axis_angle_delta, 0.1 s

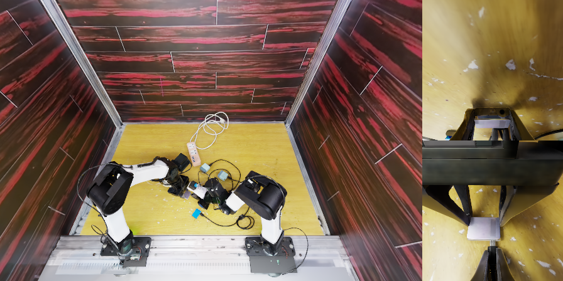R 224 27 14, 31 76 -57, 92 -38 -1, 10. L 235 80 19, -10 -24 -97, 92 -40 0, 39. Camera -128 -64 891, 63 1 -78, 0 -100 -1

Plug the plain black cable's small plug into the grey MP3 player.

right position: 0.3 0.9 0.1; rotation: -0.04 -0.84 -0.54 0.4; gripper: 0.3
left position: -0.4 -0.1 -0.2; rotation: 0.57 0.65 -0.51 0.9; gripper: 3.2
